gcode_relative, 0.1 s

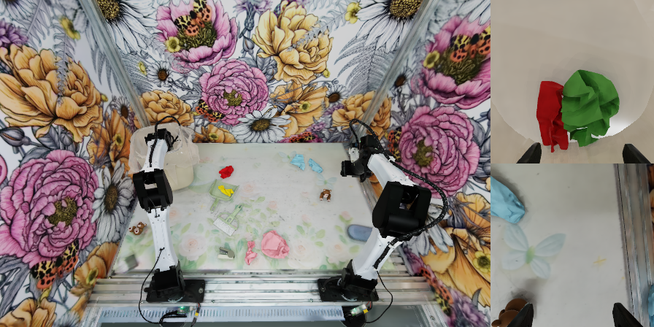R 439 -417 131, 40 -11 -91, -13 -99 7, 63. L 492 404 73, 8 2 -100, 23 -97 0, 65. Camera -128 56 880, 64 0 -77, 0 -100 -1

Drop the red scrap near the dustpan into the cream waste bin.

T1 G91 G1 X0.0 Y0.0 Z0.0 A0.0 B0.0 C0.0 S63.6
T2 G91 G1 X0.0 Y1.7 Z11.1 A0.3 B-0.6 C0.0 S65.7
